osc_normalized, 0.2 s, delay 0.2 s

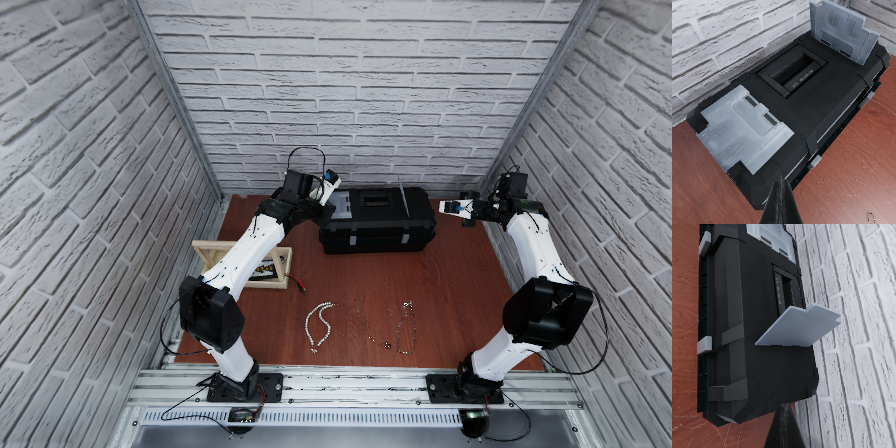R 443 -272 282, 57 65 -51, 71 -8 70, 0. L 432 73 284, 59 -54 -60, -67 -74 1, 0. Camera -119 65 891, 63 -1 -78, 0 -100 1

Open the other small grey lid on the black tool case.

[0.000, 0.000, 0.000, 0.000, 0.000, 0.000, 1.00, 0.096, 0.108, -0.077, -0.001, -0.004, -0.001, 1.00]
